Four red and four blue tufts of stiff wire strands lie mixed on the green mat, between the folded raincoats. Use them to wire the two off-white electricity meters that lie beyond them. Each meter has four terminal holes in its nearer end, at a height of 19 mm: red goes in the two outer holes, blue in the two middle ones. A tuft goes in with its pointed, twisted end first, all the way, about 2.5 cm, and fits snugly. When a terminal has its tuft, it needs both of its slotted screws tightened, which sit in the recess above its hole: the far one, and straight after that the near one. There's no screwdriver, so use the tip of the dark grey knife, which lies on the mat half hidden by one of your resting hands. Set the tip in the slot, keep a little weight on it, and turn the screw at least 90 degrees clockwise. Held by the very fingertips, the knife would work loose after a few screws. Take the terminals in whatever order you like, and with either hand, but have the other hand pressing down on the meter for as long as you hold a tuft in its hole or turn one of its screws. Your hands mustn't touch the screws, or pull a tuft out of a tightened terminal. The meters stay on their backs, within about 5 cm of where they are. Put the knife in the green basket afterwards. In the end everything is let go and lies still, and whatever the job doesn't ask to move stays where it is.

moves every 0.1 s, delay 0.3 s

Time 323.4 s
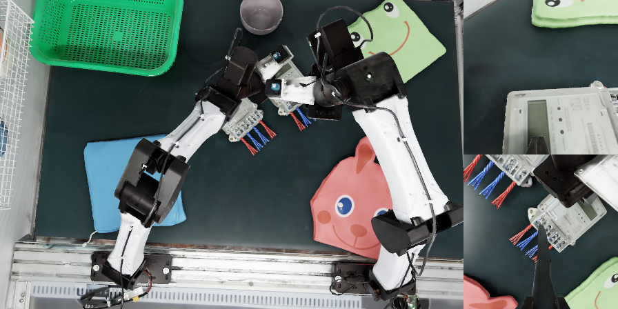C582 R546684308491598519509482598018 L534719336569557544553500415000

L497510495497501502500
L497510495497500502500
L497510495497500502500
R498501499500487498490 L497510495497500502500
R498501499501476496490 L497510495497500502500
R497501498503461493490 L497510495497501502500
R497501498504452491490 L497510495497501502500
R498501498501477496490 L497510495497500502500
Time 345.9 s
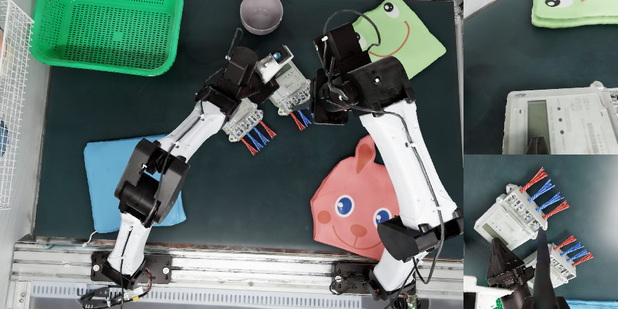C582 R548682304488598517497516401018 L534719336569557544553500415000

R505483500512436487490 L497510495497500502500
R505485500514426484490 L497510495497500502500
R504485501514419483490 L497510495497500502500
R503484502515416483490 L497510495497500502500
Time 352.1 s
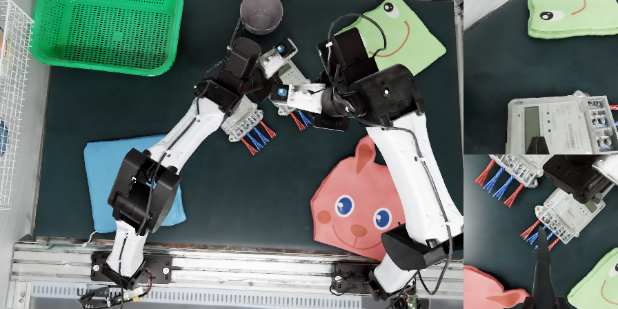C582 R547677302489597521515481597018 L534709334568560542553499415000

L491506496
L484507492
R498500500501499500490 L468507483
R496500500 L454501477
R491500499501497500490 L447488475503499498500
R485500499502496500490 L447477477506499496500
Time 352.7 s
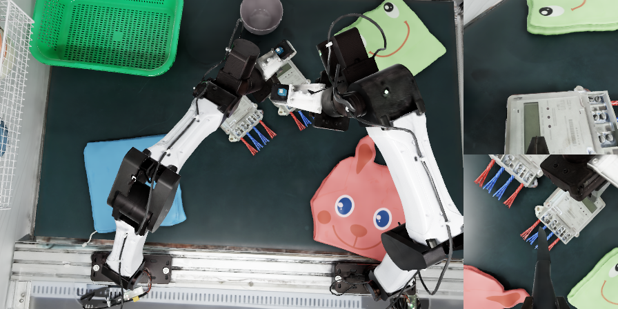C582 R547677302489597521515481597018 L531714331567563539552497415000

R477501499503494501490 L449478477507500496500
R472502500503493501490 L451485475506501497500
R469504502503493501490 L458493476504501498500
R468505503503493501490 L464498478503502498500
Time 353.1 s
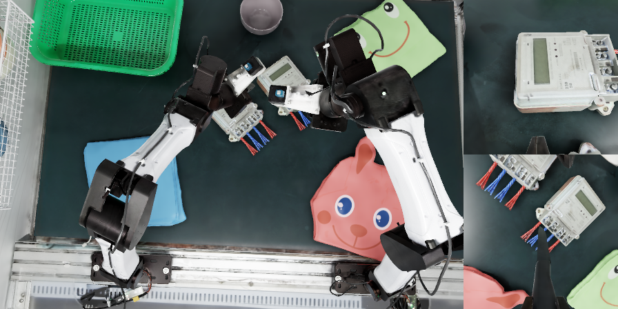C582 R543676301487597521511480597018 L510713322566563541555497417000

R468506503503493501490 L479504485503502498500
R469505502503493502490 L490509490503502499500
R473504503503494502490 L498512493503502499500
R476504503503495502490 L500514495
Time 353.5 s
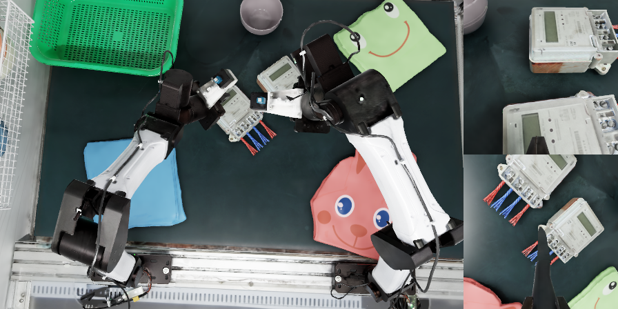C582 R535677301485597522505479598018 L499714317566562542556497417000

R482503503503496501490 L500517495
R486503503502497501490 L499520495
R490502503 L499521494
R493502503 L499520494
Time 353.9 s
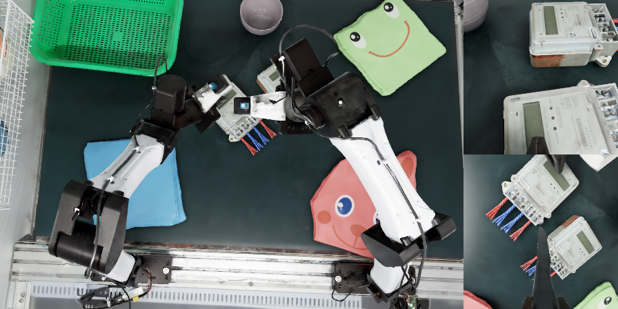C582 R528679301483596522500477597018 L498716317568559544554500416000

R495502502 L498517494
R495502502 L498515493
R495502502 L498513493
R495502501 L498513493497501500500
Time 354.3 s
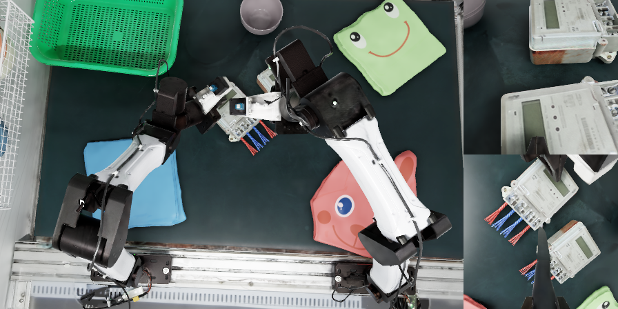C582 R527679301482596523500477597018 L498719317568559544554500416000

R496502501 L498513492496501500500
R497502501 L498513492496500501500
R499502501 L497513493496500501500
R500503500 L497513493496500501500
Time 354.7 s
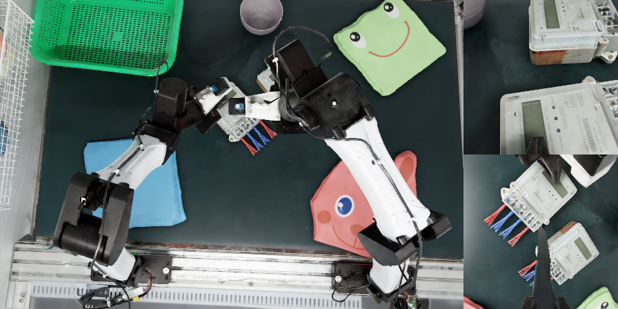C582 R526678302482595524499476597018 L499719317568558544554501416000

L497512493496500501500
L497512493496500502500
L497512493495499502500
L497512493495499502500
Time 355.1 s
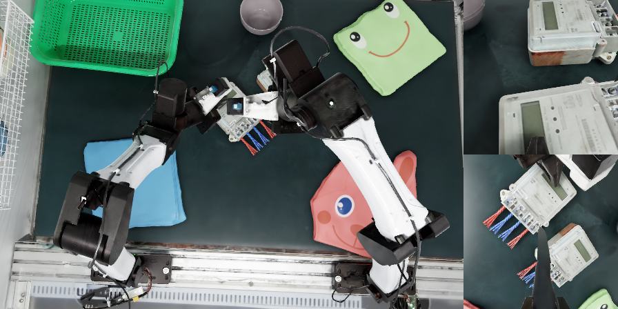C582 R525679302482595524499476597018 L499719317569557544553501415000

L497512493495499502500
L497512494495499502500
L497510494495499502500
L497510494495499502500
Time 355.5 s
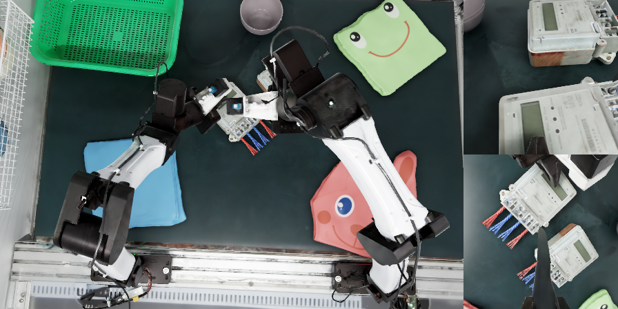C582 R525679302482596523499476597018 L499719317569557545553502415000

L497510494495499502500
L498510494495499502500
R500498500 L498510495496499502500
R500498500 L498510495496500502500
L497509495496500502500
R501498500 L497509495496500502500
R501498500 L498509494496500502500
L498509494496500502500
L498509494496500502500
L498509494496500502500
L498509495496500502500
R501501500501495498490 L498509495496500502500
R501503500502490496490 L498509495496500502500
R501506501502487495490 L498509494496500502500
R500509501501486495490 L498509494496500502500
R500509501501489496490 L498509494496500502500
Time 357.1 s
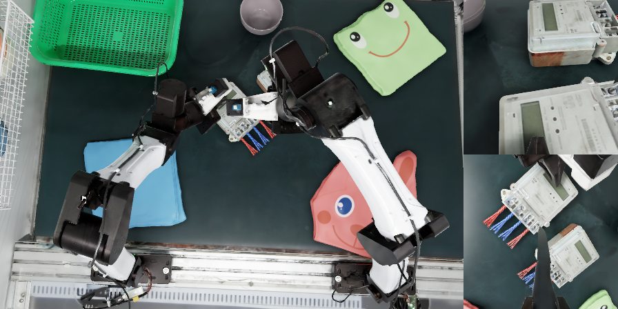C582 R525680302482596523494475597018 L499719317569557545553502415000

R500511502500492496490 L498509494496500502500
R500513502499494496490 L498509495496500502500
R500512502499497497490 L498509495496500502500
R500512502498498497490 L498509495496500502500
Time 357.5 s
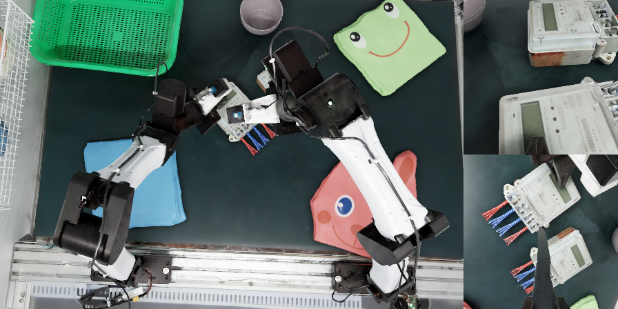C582 R525680302482596523483474595018 L499719317569557545553502415000

R500512503498499498490 L498509495496500502500
R500512502 L498509495496500502500
R500511502 L498509495496500502500
R500510502 L498509495496500502500
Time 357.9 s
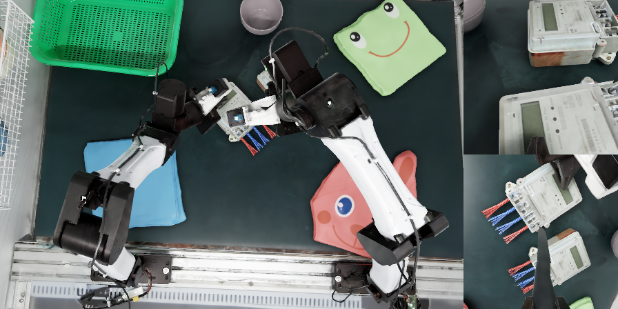C582 R525680302482596523480474595018 L499719317569557545553502415000

R500510502 L498509495496500502500
R500508502 L498509495496500502500
R500505501 L498509495496500502500
L498509494496500502500
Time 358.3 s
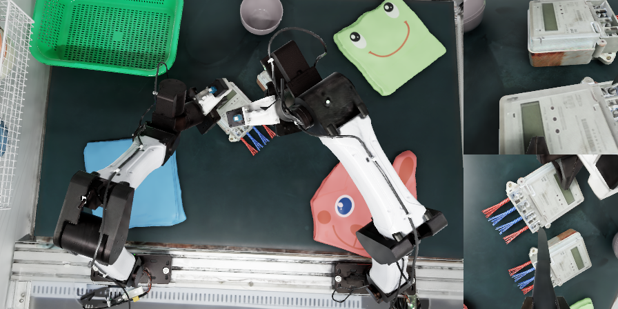C582 R525682302483596521480475595018 L499719317569557545553502415000

L498509494496500502500
L498509494496500502500
L498509495496500502500
L498509495496500502500
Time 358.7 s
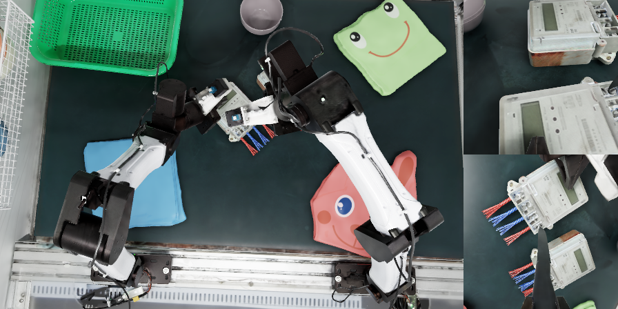C582 R525683302484596521480476595018 L499719317569557545553502415000

L498509495496500502500
R501501501500499499490 L498509495496500502500
R501503502 L498509495496500502500
R500504502500498498490 L498509494496500502500
R499506502 L498509494496500502500
R499506502 L498509494496500502500
R499503502 L498509495496500502500
R499503502 L498509495496500502500
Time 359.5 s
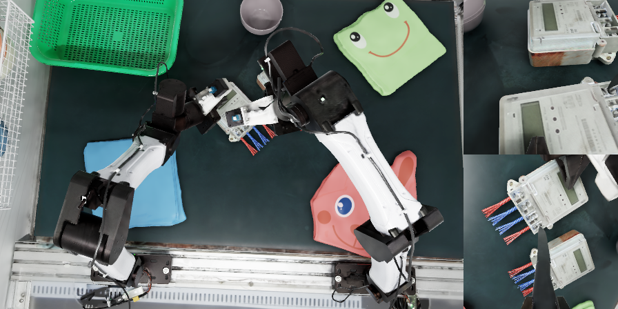C582 R525684302484597521478476595018 L499719317569557545553502415000

R499503502 L498509495496500502500
R499503501 L498509495496500502500
R499503501 L498509495496500502500
R499503502 L498509494496500502500
R500503502 L498509495496500502500
R499503501 L498509495496500502500
R499503501 L498509495496500502500
R499503501 L498509494496500502500
R499503501 L498509494496500502500
R499503501 L498509495496500502500
R500498500 L498509494496500502500
R501494499501500501490 L498509494496500502500
R501494499 L498509495496500502500
R502494499 L498509495496500502500
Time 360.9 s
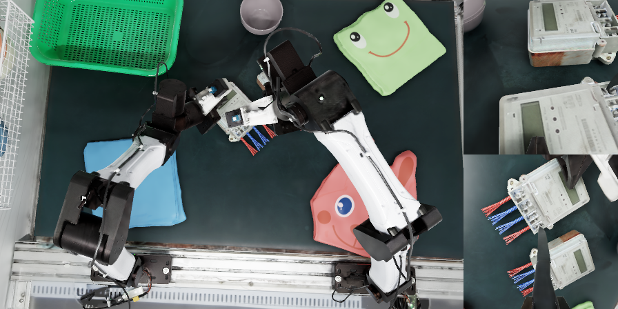C582 R525684302484597521478476595018 L499719317569557545553502415000

R501495499500507502490 L498509495496500502500
R501496500498514504490 L498509494496500502500
R500496500498518505490 L498509495496500502500
R500496500498519505490 L498509494496500502500
R500496500498514504490 L498509495496500502500
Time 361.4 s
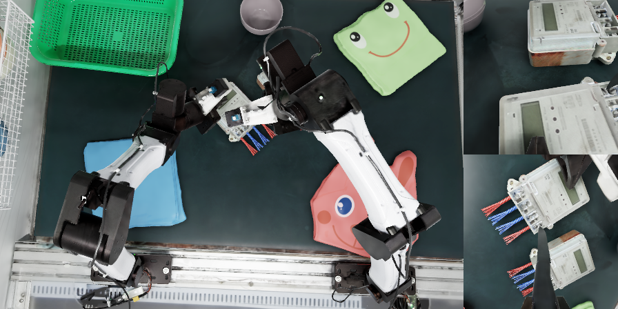C582 R525684302485597520481477595018 L499719317569557545553502415000

R500496500499510503490 L498509494496500502500
R500496500500506502490 L498509495496500502500
R500496500500504502490 L498509495496500502500
R500496500500503502490 L498509495496500502500
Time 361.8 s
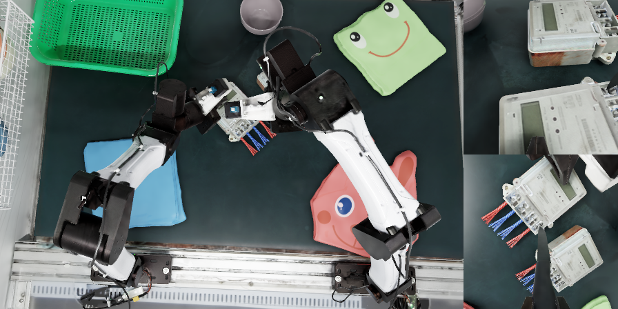C582 R525684303485597520494478597018 L499719317569557545553502415000

R500496500500503502490 L498509494496500502500
R500496500 L498509494496500502500
R501496500 L498509494496500502500
R500496500 L498509495496500502500
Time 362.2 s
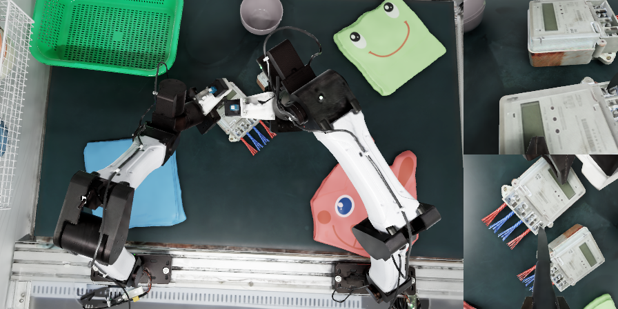C582 R525684303485597520497479598018 L499719317569557545553502415000

R500497500 L498509495496500502500
R501497500 L498509495496500502500
R500497500 L498509494496500502500
R500497500 L498509494496500502500
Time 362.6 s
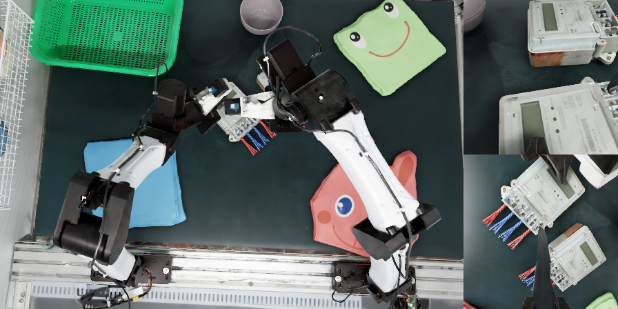C582 R525684303485597520498479598018 L499719317569557545553502415000

R500497500500506502490 L498509495496500502500
R500498500498512503490 L498509495496500502500
R499499500498513503490 L498509495496500502500
R499501501498512503490 L498509494496500502500
R499502501498508502490 L498509495496500502500
R499503501499505501490 L498509494496500502500
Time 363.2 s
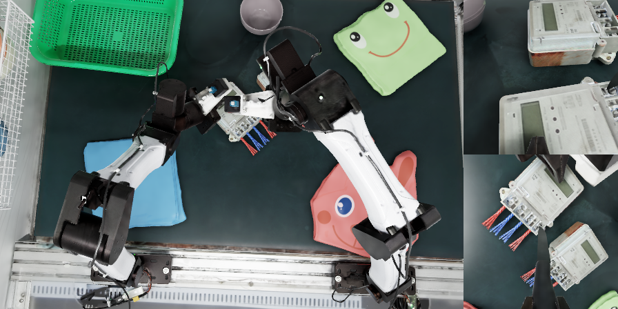C582 R525684303485597520507480598018 L499719317569557545553502415000

R499503501 L498509495496500502500
R499503501 L498509494496500502500
R499503501 L498509495496500502500
R499503501 L498509495496500502500
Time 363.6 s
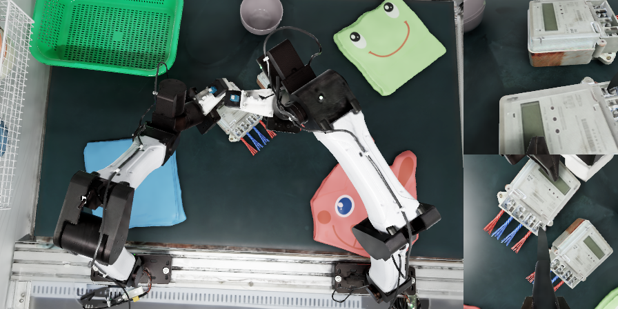C582 R525684303485597520513481597018 L499719317569557545553502415000

R499503501 L498509495496500502500
R499503501 L498509494496500502500
R499503501 L498509494496500502500
R499503501 L498509495496500502500
R499503501 L498509495496500502500
R499503501 L498509495496500502500
R501503499 L498509494496500502500
R502500497 L498509494496500502500
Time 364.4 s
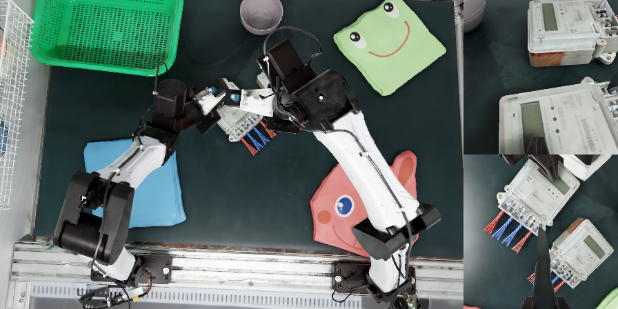C582 R525684303484596521513481597018 L499719317569557545553502415000

R503498496 L498509494496500502500
R503498496 L498509495496500502500
R505483492501500501490 L498509495496500502500
R508468489504500503490 L498509495496500502500
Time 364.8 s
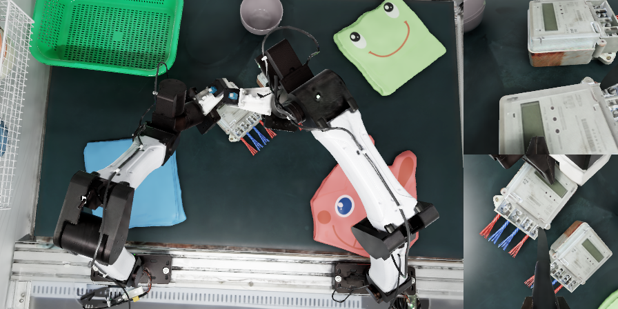C582 R524685304484596521513481597018 L499719317569557545553502415000

R507468490505500503490 L498509495496500502500
R506470490505500503490 L498509494496500502500
R505475492504497502490 L498509494496500502500
R503482495504495501490 L498509494496500502500
R502487496504492499490 L498509495496500502500
R501488497505489499490 L498509495496500502500
R500488497505488499490 L498509495496500502500
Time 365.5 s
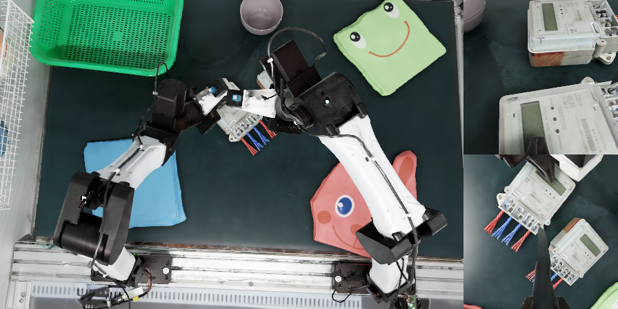C582 R526681302484596522513480597018 L499719317569557545553502415000

R500489497504488499490 L498509494496500502500
R499492498503491499490 L498509494496500502500
R498496499502494500490 L498509495496500502500
R498498501501496500490 L498509495496500502500
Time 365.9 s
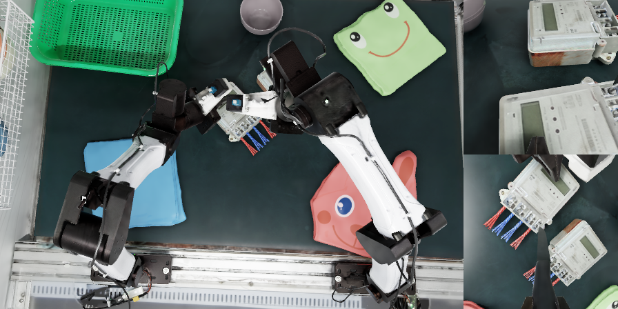C582 R526682302484596522504478598018 L499719317569557545553502415000

R497502502501497500490 L498509495496500502500
R497503502500497500490 L498509494496500502500
R496503502 L498509495496500502500
R497502502 L498509495496500502500
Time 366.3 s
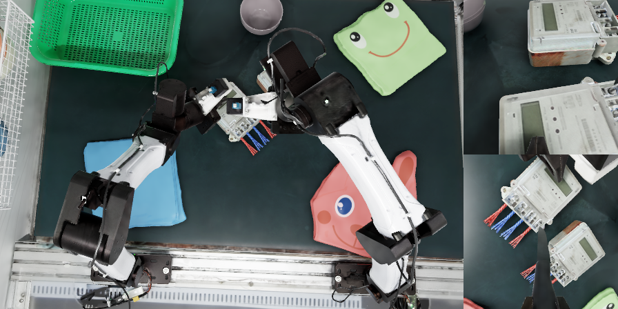C582 R526682302484596522501478598018 L499719317569557545553502415000

R497500502 L498509495496500502500
R497498501 L498509495496500502500
R497497501 L498509495496500502500
R497498501 L498509495496500502500
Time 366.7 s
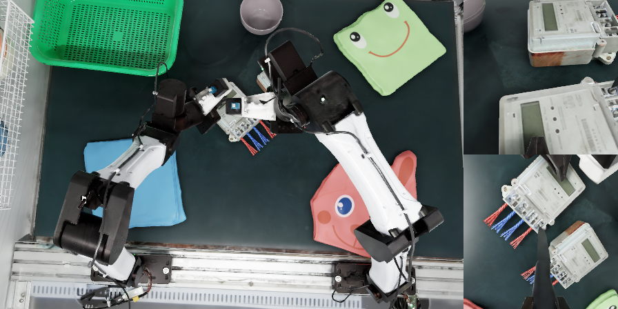C582 R526684302485597521500479598018 L499719317569557545553502415000

R497498501 L498509495496500502500
R497498501 L498509494496500502500
R498498500 L498509494496500502500
R498498500 L498509494496500502500
R498498499 L498509495496500502500
R499498499 L498509494496500502500
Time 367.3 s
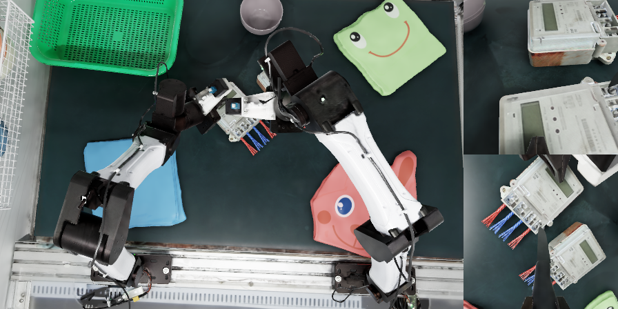C582 R525683302484596521499478598018 L499719317569557545553502415000

R499499499 L498509495496500502500
L498509495496500502500
L498509495496500502500
L498509495496500502500
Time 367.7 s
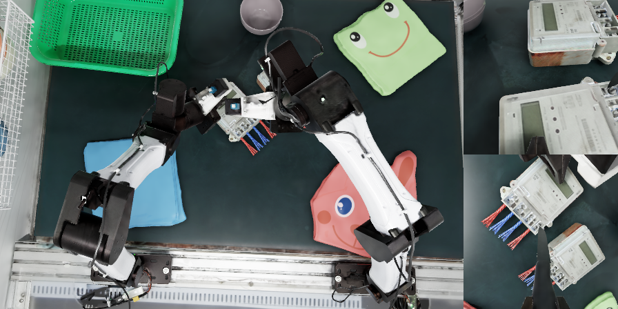C582 R525683302484596521499478598018 L499719317569557545553502415000

L498509495496500502500
R500501500499501500490 L498509495496500502500
R499502501499502500490 L498509495496500502500
R499504501498503500490 L498509494496500502500
R499506502498503500490 L498509494496500502500
R499506502498503500490 L498509495496500502500
R499505502 L498509495496500502500
R500504501 L498509494496500502500
R500503501 L498509494496500502500
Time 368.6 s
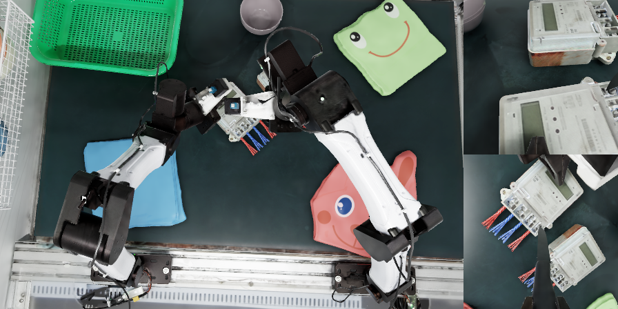C582 R525684303484596521499479598018 L499719317569557545553502415000

R500503501 L498509494496500502500
R500503501 L498509495496500502500
R500503501 L498509495496500502500
R500503501 L498509494496500502500
R500503501 L498509495496500502500
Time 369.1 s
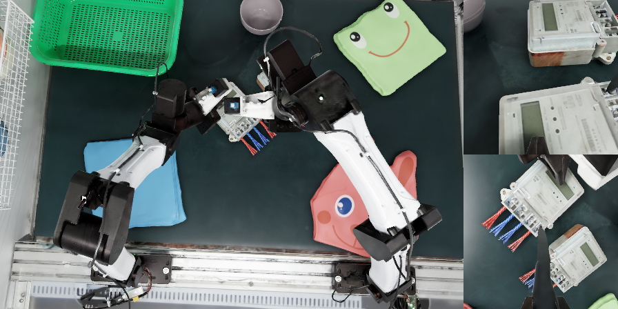C582 R525684303484596521500479598018 L499719317569557545553502415000

R500503501 L498509494496500502500
R500502500 L498509494496500502500
R500502500 L498509494496500502500
R501503500 L498509495496500502500
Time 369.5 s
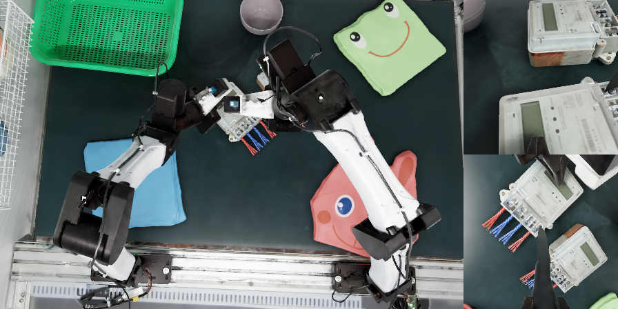C582 R525684303484597520501479598018 L499719317569557545553502415000

R501502500501490497490 L498509495496500502500
R501502500503481495490 L498509495496500502500
R501502499505469492490 L498509495496500502500
R502502499507461490490 L498509495496500502500
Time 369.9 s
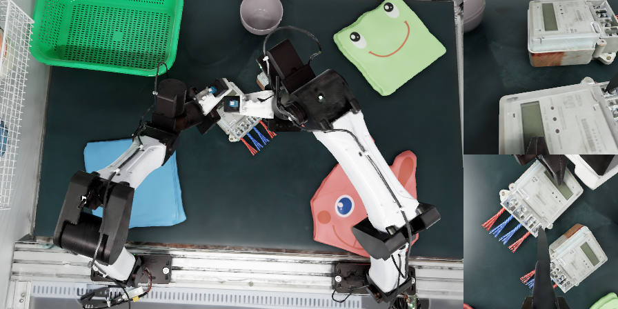C582 R525684303484597520501479598018 L499719317569557545553502415000

R503502500504478494490 L498509495496500502500
R504502501500499498490 L498509494496500502500
R504502502497518503490 L498509494496500502500
R505502502495529505490 L498509495496500502500
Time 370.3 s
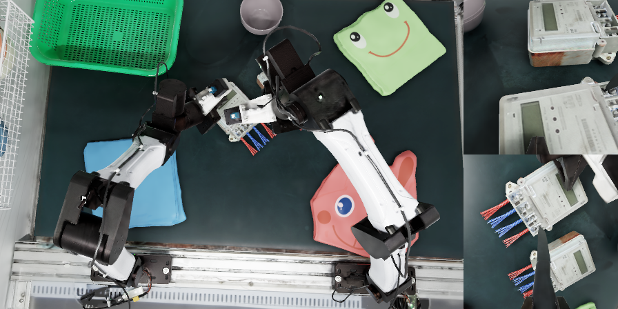C582 R524684303484596520474476593018 L499719317569557545553502415000

R504502502495524504490 L498509495496500502500
R504502501497516503490 L498509495496500502500
R503502501498509501490 L498509494496500502500
R503502500499505500490 L498509495496500502500
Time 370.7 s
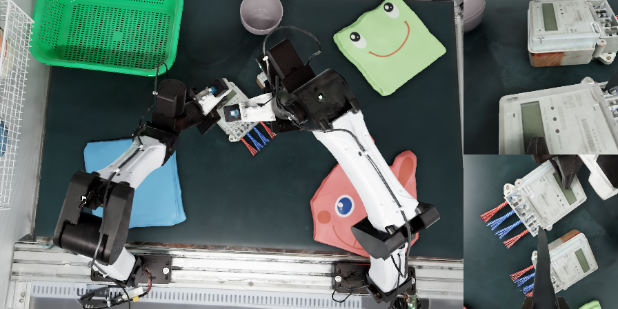C582 R524684303484596521493478597018 L499719317569557545553502415000

R503502500 L498509494496500502500
R503502500 L498509495496500502500
R503502500 L498509495496500502500
R503502500 L498509495496500502500
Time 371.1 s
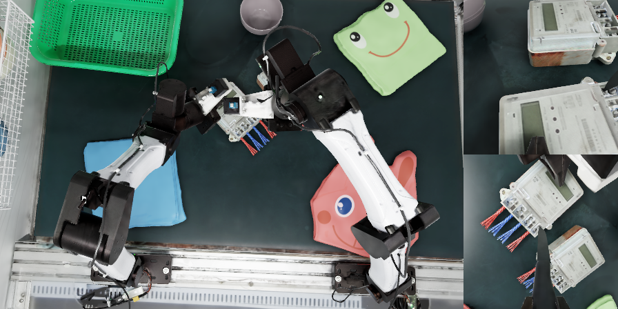C582 R525684303484596521498479598018 L499719317569557545553502415000

R503502500 L498509494496500502500
R503502500 L498509494496500502500
R502502500 L498509495496500502500
R502502500 L498509495496500502500
